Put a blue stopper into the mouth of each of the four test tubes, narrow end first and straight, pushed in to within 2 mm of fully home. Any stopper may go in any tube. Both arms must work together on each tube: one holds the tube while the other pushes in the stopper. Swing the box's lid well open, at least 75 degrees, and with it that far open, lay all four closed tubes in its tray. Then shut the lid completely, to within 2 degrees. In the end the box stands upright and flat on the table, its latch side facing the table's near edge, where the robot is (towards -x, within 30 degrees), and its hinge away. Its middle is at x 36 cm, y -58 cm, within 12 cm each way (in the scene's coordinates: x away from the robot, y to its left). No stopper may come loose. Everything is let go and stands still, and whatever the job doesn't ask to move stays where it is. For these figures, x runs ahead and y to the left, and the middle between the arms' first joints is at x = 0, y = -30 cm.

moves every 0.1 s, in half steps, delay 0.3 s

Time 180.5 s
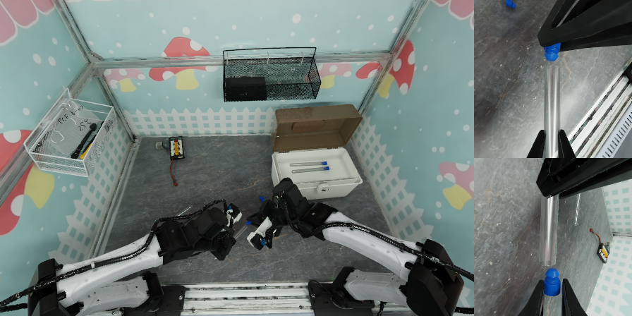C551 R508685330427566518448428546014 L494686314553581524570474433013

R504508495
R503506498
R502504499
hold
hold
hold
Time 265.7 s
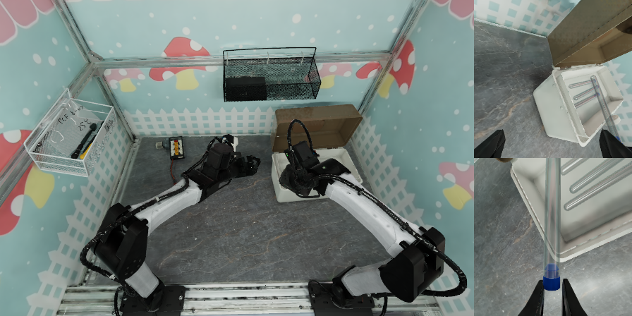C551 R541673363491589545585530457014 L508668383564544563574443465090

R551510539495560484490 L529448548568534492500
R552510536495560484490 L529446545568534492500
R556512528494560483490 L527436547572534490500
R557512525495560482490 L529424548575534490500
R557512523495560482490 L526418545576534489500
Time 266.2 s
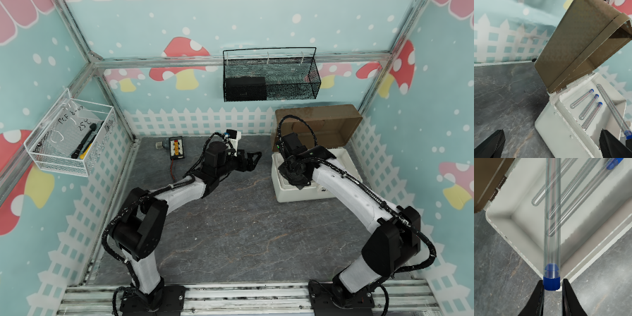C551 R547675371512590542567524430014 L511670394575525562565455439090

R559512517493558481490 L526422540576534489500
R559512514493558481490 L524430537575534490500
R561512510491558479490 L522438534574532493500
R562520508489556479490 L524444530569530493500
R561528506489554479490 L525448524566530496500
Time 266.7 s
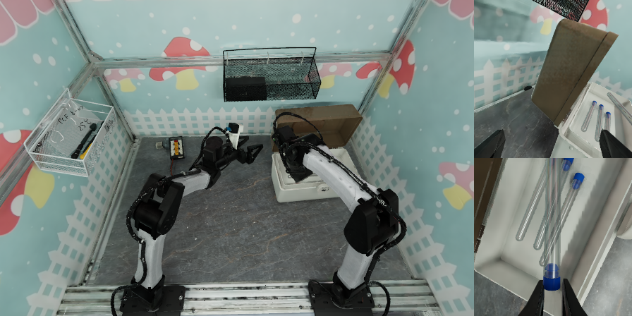C551 R554677377529590533541519411014 L514665407584501554552476418090

R547544499491540482490 L537454510553524497500
R535552492492526484490 L546464497537518498500
R524550489491514487490 L547472489526512500500
R520546494494508487490 L543476489521508499500
R516542499495506489490 L534484486514508500500
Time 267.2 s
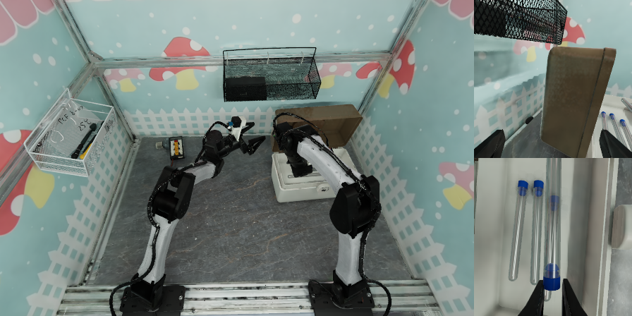C551 R561682380541589519515515402014 L519661416590485541541499409090

R516540502496504491490 L523494488510506501500
R514536503496502491490 L512494492508504502500
R516536502496502491490 L510496494508504502500
R514528500495502489490 L508494495507504500500
R514528500495502489490 L507494493507504500500
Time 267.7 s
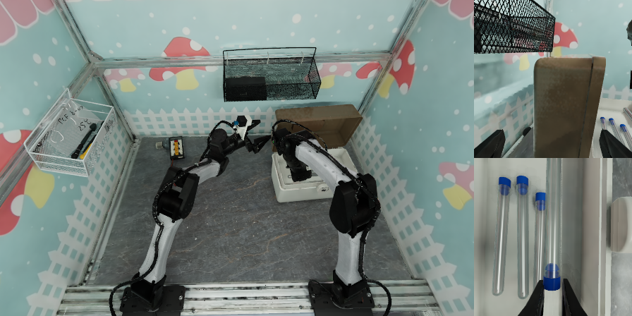C551 R562688379543589518512514402014 L524658414591482538539504408090

R514528500495502489490 L506496494507504500500
R515530497494500490490 L504496495506504501500
R515528497494500490490 L504496495
R515522497494500490490 L502494496
R515518497494500490490 L501496497
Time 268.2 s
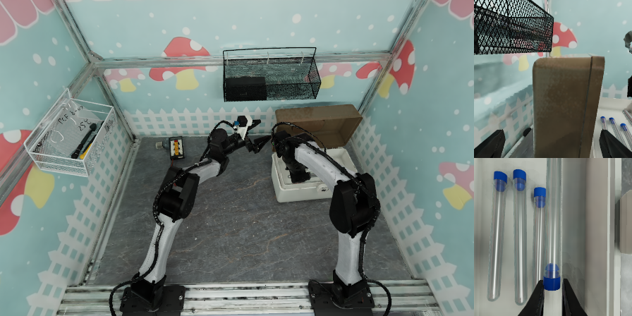C551 R562690379543589518511515402014 L524658414591482536538506408090

R515516497494500490490 L499496498
R517516496492500488490
R516516495492502488490
R516514495492502491490
R513508494493500493490
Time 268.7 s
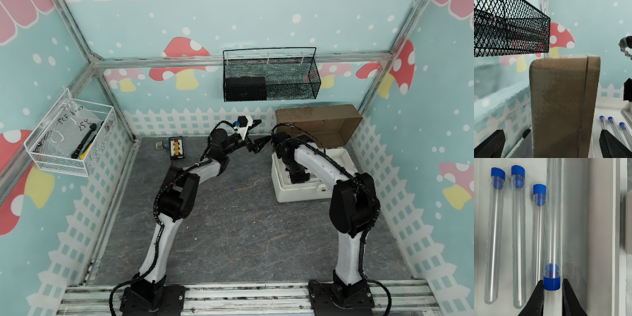C551 R562691380543588519511515402014 L524658414592482535537507407090

R508500495495500496490
R504496495
R500498496
hold
hold
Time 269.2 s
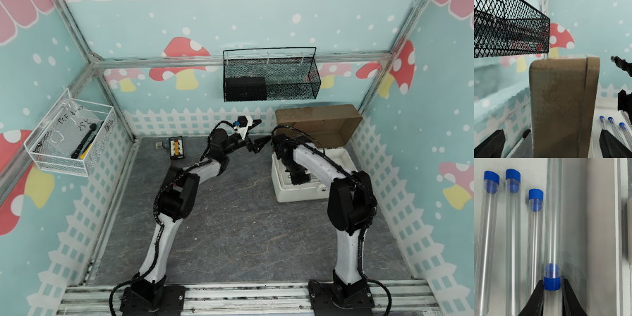C551 R564693379547587515511511401014 L524658414592482535537508407090

hold
hold
R497498502
R497498502
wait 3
R499498503503500501514
R499498503500500500512
R498498501500500500510
hold
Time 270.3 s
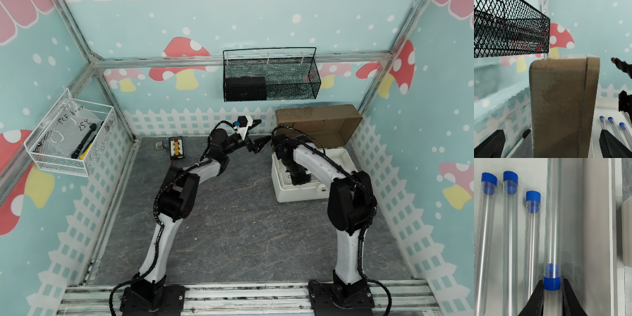C551 R564693379547587515511511401014 L524658414592482535537508407090

hold
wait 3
R500478500
R500452500
R501426497501494502500
R503412491501488502500
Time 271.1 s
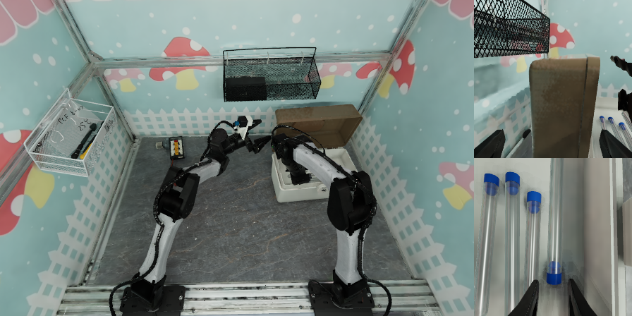C551 R564693379547587515511511401025 L524658414592482535537508407090

R506426484498486501500
R510432479499474503500
R511436476502462506500
R513442472504452509500
R509448477503448512500
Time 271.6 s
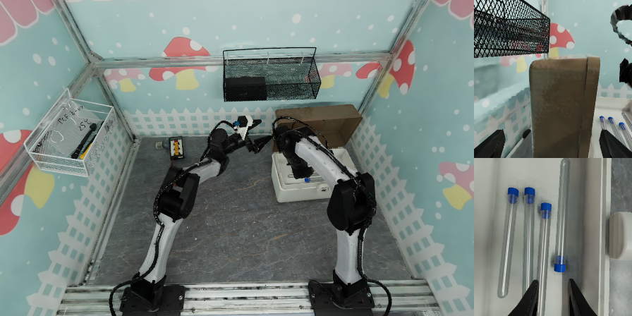C551 R564681379546587518519510402025 L524658414592482535537508407090

R506456487504444514500
R500460493507442515500
R499464491507442515500
R497460492509440513500
R497460492510440512500
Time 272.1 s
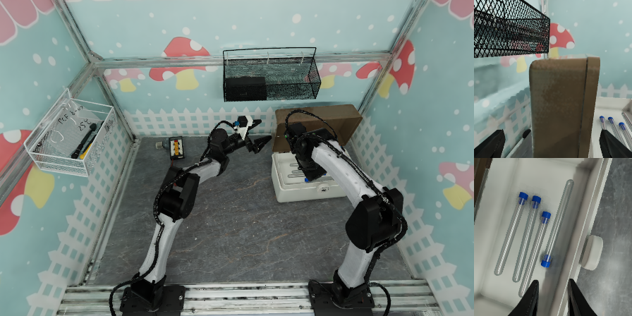C551 R568673373535589528546510412025 L524658414592482535537508407090

R499464491512438511500
R504470488514438507500
R505470490519438504500
R508472490523440502500
R507472493526440500500
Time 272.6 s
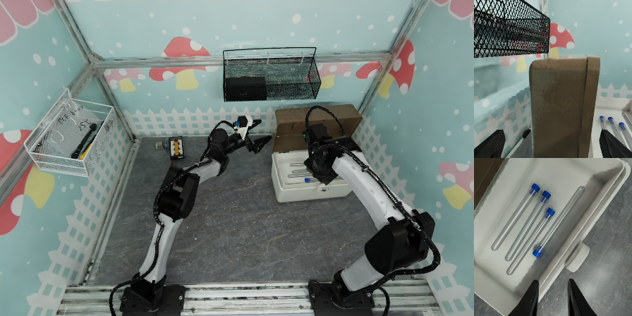C551 R571669368522591536569511428025 L524658414592482535537508407090

R510472494528440496500
R508472495532440494500
R504468495535440492520
R501464494537442491521
R494458494537442488511
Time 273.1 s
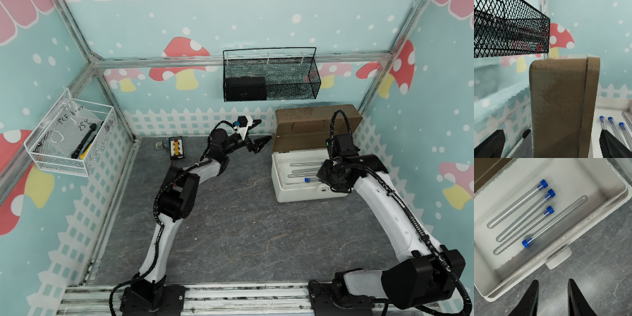C551 R577668360511587548589512456029 L524658414592482535537508407090

R491454494538444485500
R487452494539446482500
R485454495537452483500
R483458499535460487500
R483464506528470492500
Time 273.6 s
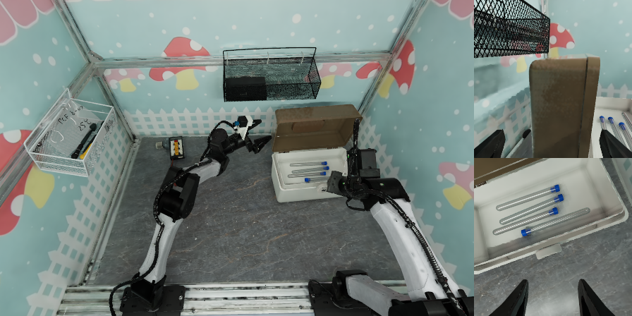C551 R579665355504580559598508482045 L524658414592482535537508407090

R484468508525474494500
R487468509526476495500
R488466503526476495500
R488462500527476494500
R485460503527476494500
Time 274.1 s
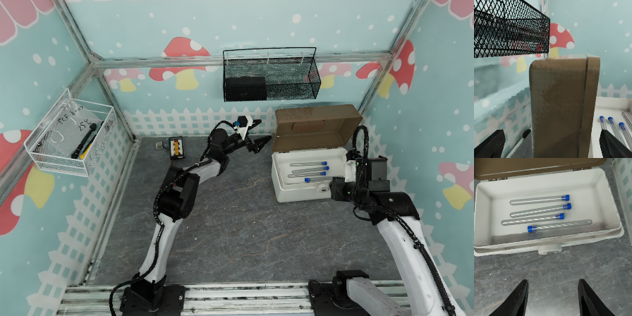C551 R579662352500575566600501499045 L524658414592482535537508407090

R485468507524480497500
R486474511522486500500
R488476515518488503500
R488476515517490504500
R488474515518492505500
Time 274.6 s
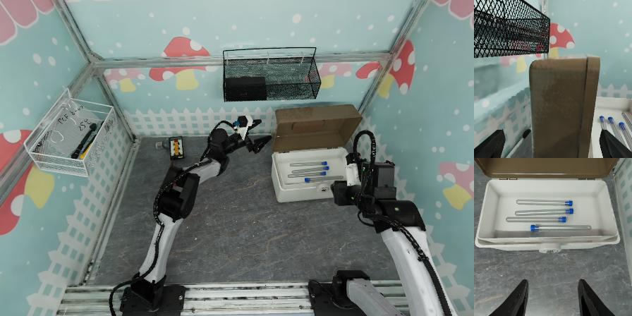C551 R578660350497572569600496507045 L524658414592482535537508407090

R488474515518492505500
R490476514517494504500
R493482512513496501500
R495488508508498502500
R499496506
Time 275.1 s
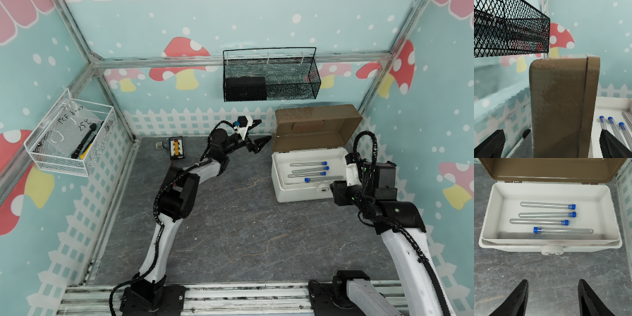C551 R578659350494569572599497510045 L524658414592482535537508407090

hold
hold
hold
hold
hold
